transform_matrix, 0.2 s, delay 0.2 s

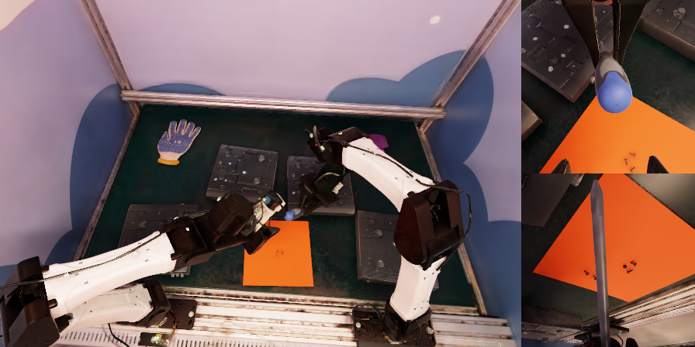R 268 -69 132, -32 38 -87, -77 -64 1, 18. L 198 26 181, 47 -65 -61, -81 -59 0, 47. Camera -92 43 851, 55 2 -84, 6 -100 2
right matrix: 0.552 -0.771 -0.318 0.268 -0.672 -0.637 0.378 -0.069 -0.494 0.005 -0.870 0.132; gripper: 0.018
left matrix: 0.358 -0.809 0.466 0.198 -0.488 -0.588 -0.645 0.026 0.796 0.004 -0.605 0.181; gripper: 0.047

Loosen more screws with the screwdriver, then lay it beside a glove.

right matrix: 0.502 -0.800 -0.328 0.262 -0.669 -0.600 0.439 -0.058 -0.548 -0.001 -0.836 0.129; gripper: 0.000
left matrix: 0.353 -0.808 0.472 0.199 -0.476 -0.590 -0.652 0.025 0.805 0.006 -0.593 0.185; gripper: 0.048
